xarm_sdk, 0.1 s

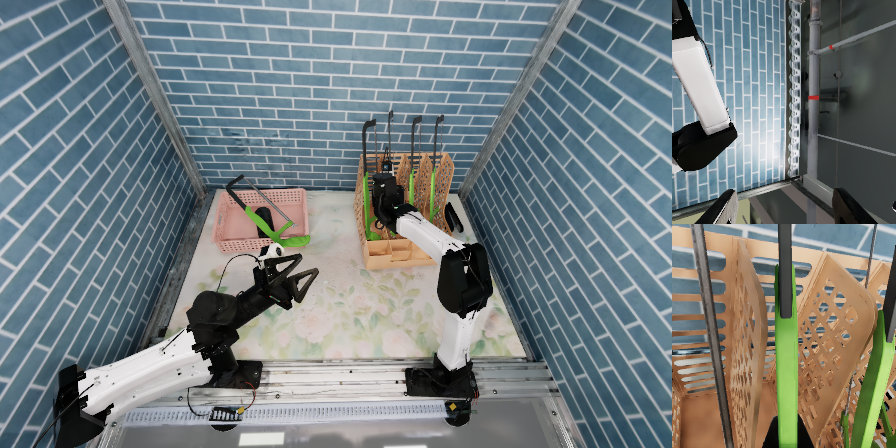R 548 -169 225, 88 -28 -38, -18 -94 28, 8. L 135 80 388, 40 -78 48, -1 52 85, 59. Camera -148 34 882, 63 -2 -78, 3 -100 5
right.set_servo_cartesian([547.6, -169.2, 224.7, 143.6, -62.0, 22.5])
right.set_gripper_position(71)
left.set_servo_cartesian([134.9, 80.2, 387.5, 60.8, 11.6, 21.0])
left.set_gripper_position(536)

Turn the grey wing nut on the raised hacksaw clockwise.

right.set_servo_cartesian([546.4, -176.0, 209.5, 135.3, -61.5, 23.3])
right.set_gripper_position(0)
left.set_servo_cartesian([132.5, 88.6, 384.1, 57.3, 15.2, 20.2])
left.set_gripper_position(542)
